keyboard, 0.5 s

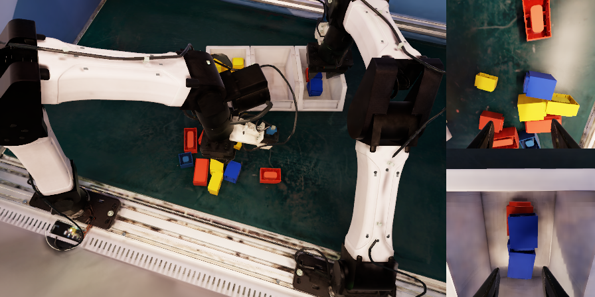R 251 631 527, 1 99 12, 100 -1 -1, 41. L 5 606 299, 16 99 1, -17 4 -99, 58. Camera 699, -1 90 44, 100 1 0

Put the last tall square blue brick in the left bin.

R> r19 w1 i1 x1 L> d16 f7 s12 e5 l1
